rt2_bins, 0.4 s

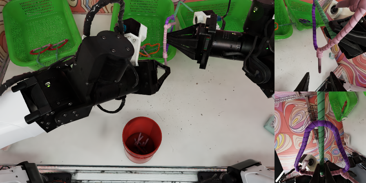R 291 -76 354, 29 94 -16, -22 -10 -97, 7. L 232 -52 308, 50 -74 -45, -39 -65 65, 34. Camera -16 15 690, 45 -3 -89, -1 -100 3

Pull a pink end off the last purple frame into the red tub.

0 128 128 128 128 128 128 244 131 123 125 128 128 128 159
